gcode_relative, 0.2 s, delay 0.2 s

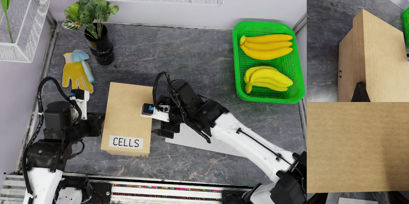R 254 56 147, 4 67 -75, 100 -2 4, 88. L 242 233 181, 59 -40 -70, -5 -88 47, 0. Camera 43 53 901, 34 2 -94, 6 -100 0

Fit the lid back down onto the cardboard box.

T1 G91 G1 X0.5 Y-1.2 Z-0.8 A-0.5 B0.1 C-0.4 S88.5
T2 G91 G1 X0.0 Y0.0 Z0.7 A0.0 B-0.2 C0.1 S0.0
